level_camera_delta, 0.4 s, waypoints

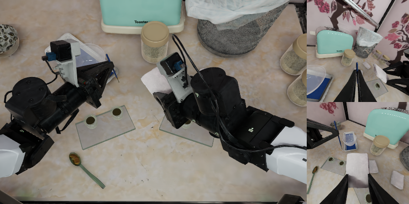R 41 525 280, -55 54 64, 75 0 66, 43. L -92 499 327, 64 7 76, 72 -38 -58, 2. Camera 695, 2 90 43, 100 -3 0

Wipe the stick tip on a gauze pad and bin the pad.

R606431530499521498489 L504487493504504496498
